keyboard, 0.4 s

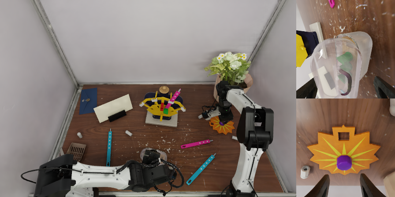R 420 831 544, 25 97 1, -4 0 100, 52. L 6 796 291, 18 70 69, -20 72 -67, 92. Camera 885, -1 76 65, 100 2 0

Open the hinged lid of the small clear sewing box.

L> a6 r17 s17 k7 q4
